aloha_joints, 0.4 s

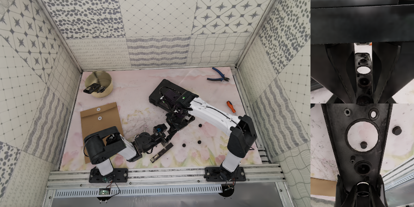R joints 47 100 87 -73 -14 102, 202 -32 143, -14 22 -97, -83 -57 -1, 20. L joints -61 98 18 76 -5 4, 207 -32 128, 56 -82 -8, -83 -56 -5, 49. Camera -139 38 977, 51 2 -86, -1 -100 -2
[-1.064, 1.711, 0.310, 1.327, -0.093, 0.070, 0.53, 0.820, 1.743, 1.523, -1.272, -0.238, 1.785, 0.21]

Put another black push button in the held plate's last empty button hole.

[-1.064, 1.711, 0.310, 1.333, -0.093, 0.070, 0.26, 0.824, 1.746, 1.514, -1.266, -0.218, 1.787, 0.17]
